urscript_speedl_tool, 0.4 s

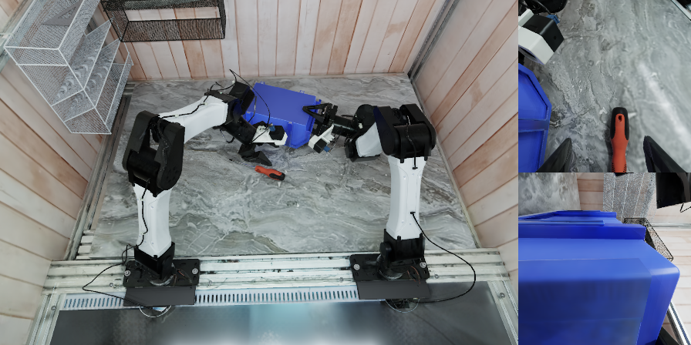R 136 732 643, -94 -5 34, 4 -100 -3, 54. L 26 738 500, 69 69 -19, -34 8 -94, 65. Camera 842, -1 86 51, 100 2 0

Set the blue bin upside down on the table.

speedl(in_tool([0.000, -0.001, 0.000, 0.00, 0.00, -0.01]), a=5) # right
rq_move(219) # right
speedl(in_tool([0.000, 0.000, 0.000, 0.00, -0.01, 0.00]), a=5) # left
rq_move(82) # left
